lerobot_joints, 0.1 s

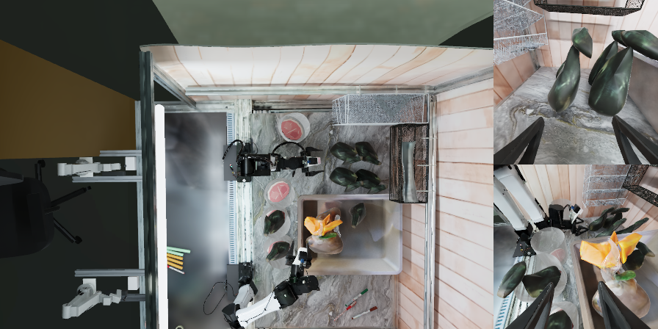R joints 27 74 74 -44 -43 -33, 245 -51 299, 16 85 -50, 98 -19 0, 59. L joints 0 91 13 66 -3 -3, 372 310 105, 98 4 -20, 5 -100 4, 95. Camera 44 358 2020, -1 -3 -100, 100 -2 -1
{"right_j1.pos": 27.5, "right_j2.pos": 73.6, "right_j3.pos": 74.4, "right_j4.pos": -44.0, "right_j5.pos": -42.5, "right_j6.pos": -33.1, "right_grip.pos": 62, "left_j1.pos": -0.3, "left_j2.pos": 90.7, "left_j3.pos": 13.2, "left_j4.pos": 66.1, "left_j5.pos": -2.8, "left_j6.pos": -3.4, "left_grip.pos": 100}

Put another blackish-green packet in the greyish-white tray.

{"right_j1.pos": 32.3, "right_j2.pos": 67.1, "right_j3.pos": 68.9, "right_j4.pos": -41.6, "right_j5.pos": -38.8, "right_j6.pos": -27.8, "right_grip.pos": 63, "left_j1.pos": -0.3, "left_j2.pos": 90.7, "left_j3.pos": 13.2, "left_j4.pos": 66.1, "left_j5.pos": -2.8, "left_j6.pos": -3.4, "left_grip.pos": 100}
